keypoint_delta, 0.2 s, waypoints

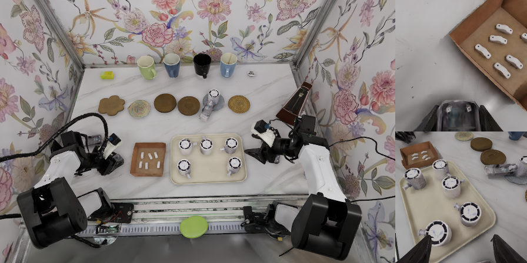R 198 730 371, -73 58 38, 47 1 88, 71. L -319 841 357, 46 80 38, 70 -7 -71, 43. Camera 878, 0 87 50, 100 0 0

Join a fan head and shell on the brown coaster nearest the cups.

R499523476499502502507500508 L498504510466499547525492486
